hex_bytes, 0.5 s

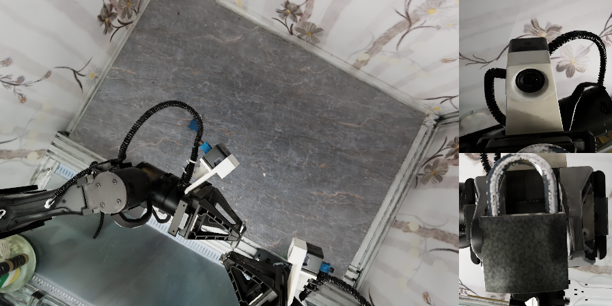R 10 421 -157, -72 5 69, 22 96 16, 15. L 13 410 -102, 88 -18 -44, -28 -94 -18, 31. Camera 920, 1 100 5, 100 -1 0

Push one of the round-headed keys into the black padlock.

7FC804804800800800FFF800800800800800800CCF
